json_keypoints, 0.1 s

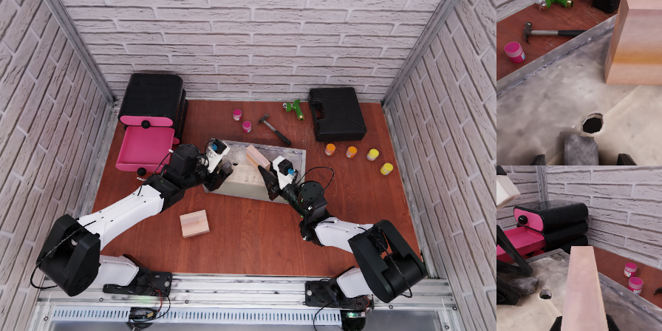R 328 -62 187, 71 70 -1, 70 -71 -1, 20. L 338 66 156, 59 -58 -56, -70 -72 1, 46. Camera -94 -28 961, 48 2 -88, 6 -100 1
{"right": {"points": [242.6, -145.6, 188.2, 314.1, -47.2, 186.6, 342.4, -76.1, 186.4]}, "left": {"points": [266.9, 135.5, 222.7, 315.1, 42.2, 155.9, 361.0, 89.6, 155.5]}}

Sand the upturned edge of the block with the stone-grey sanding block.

{"right": {"points": [243.0, -145.3, 188.6, 319.0, -51.7, 184.0, 337.1, -70.0, 183.6]}, "left": {"points": [269.2, 133.8, 225.0, 319.3, 41.1, 158.8, 364.6, 88.8, 159.0]}}
